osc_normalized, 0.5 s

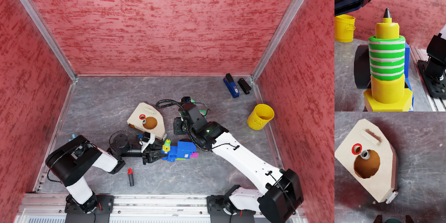R 302 -76 200, 56 37 -74, 21 -93 -30, 18. L 195 -19 144, -1 -100 -3, -97 0 23, 36. Camera -83 -38 924, 52 1 -85, 1 -100 -1

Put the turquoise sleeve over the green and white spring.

[-0.279, 0.044, 0.264, 0.198, -0.468, 0.205, 1.00, 0.000, 0.000, 0.000, 0.000, 0.000, 0.000, 1.00]
